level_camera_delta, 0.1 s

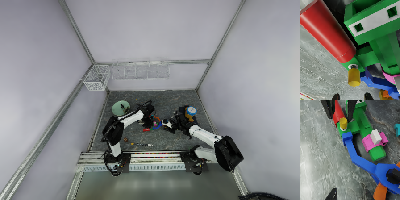R 122 808 325, -74 65 18, 24 0 97, 28. L -1 816 337, 31 94 -14, 37 2 93, 24. Camera 889, -1 78 62, 100 1 0

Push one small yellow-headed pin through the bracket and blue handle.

R500500500500500500501 L502498501500500500501
